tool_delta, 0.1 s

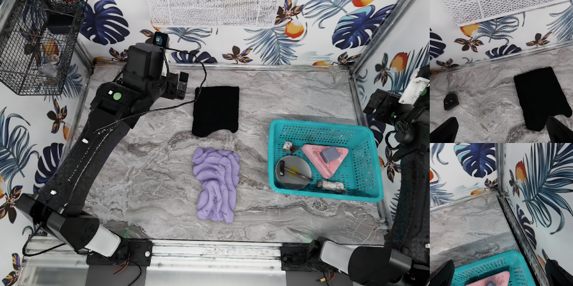R 466 564 370, 30 58 75, 92 3 -38, 93. L -140 548 455, 9 60 80, 97 12 -20, 92. Camera 871, 0 91 41, 100 1 0

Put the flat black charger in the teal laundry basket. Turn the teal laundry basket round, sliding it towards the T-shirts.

R475500481509498476494 L496495504501500499501
